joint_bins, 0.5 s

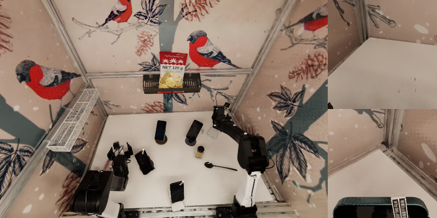R joints 2 119 88 -5 36 22, 560 -386 156, 67 -57 -48, -63 -77 3, 72. L joints -3 91 11 70 -23 -2, 358 346 124, 93 33 -16, 33 -94 -3, 93. Camera -59 63 893, 69 -1 -72, -3 -100 -1

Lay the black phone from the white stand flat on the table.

128 128 133 114 129 130 158 128 128 128 128 128 128 255
